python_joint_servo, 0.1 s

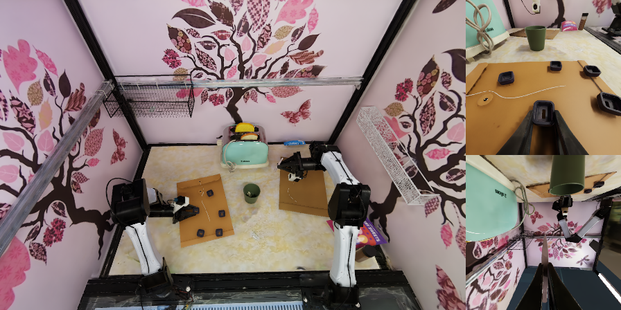R joints 1 137 124 -76 -80 92, 463 -129 212, -2 98 -17, -100 -1 2, 9. L joints 23 123 57 -45 69 113, 306 263 23, 23 -91 -35, -97 -24 -1, 30. Camera -85 39 907, 65 5 -76, 8 -100 0
right.servo_j([0.022, 2.395, 2.165, -1.335, -1.403, 1.599])
right.gripper.move(0.009)
left.servo_j([0.395, 2.149, 0.989, -0.788, 1.197, 1.980])
left.gripper.move(0.030)

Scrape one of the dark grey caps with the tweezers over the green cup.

right.gripper.move(0.000)
left.servo_j([0.399, 2.145, 0.977, -0.794, 1.187, 1.977])
left.gripper.move(0.020)
